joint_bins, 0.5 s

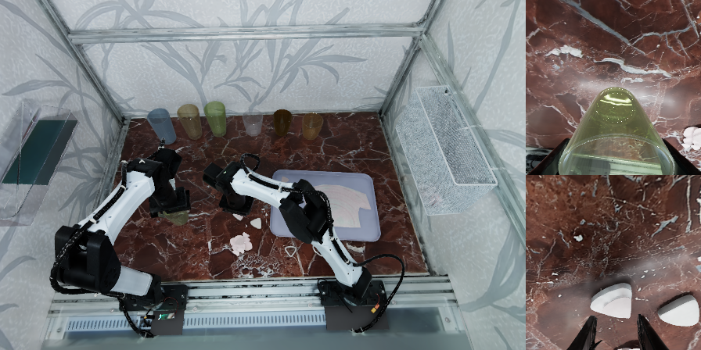R joints 53 132 109 -67 0 69, 270 48 37, -1 -1 -100, -28 -96 1, 36. L joints -14 85 66 -71 0 -27, 240 243 121, -1 0 -100, 22 -98 0, 72. Camera -132 -36 963, 51 0 -86, -2 -100 -1

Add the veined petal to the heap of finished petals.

128 129 125 132 128 128 96 128 128 128 128 128 128 139
